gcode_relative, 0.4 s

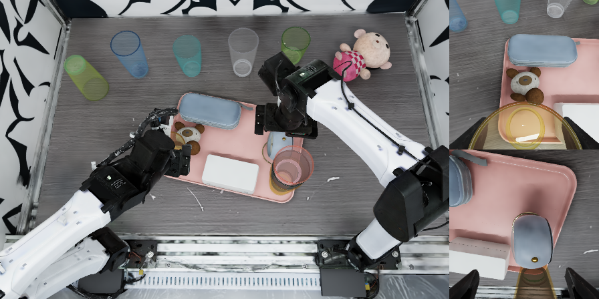R 287 -111 140, 3 7 -100, -6 -100 -7, 89. L 252 156 138, 64 -17 -74, -22 -98 4, 80. Camera 2 1 873, 31 3 -95, 0 -100 -3

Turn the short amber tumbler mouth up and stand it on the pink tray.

T1 G91 G1 X0.5 Y0.4 Z0.1 A-0.1 B-0.3 C0.2 S89.8
T2 G91 G1 X0.2 Y0.0 Z-0.1 A0.1 B0.1 C-0.3 S73.4
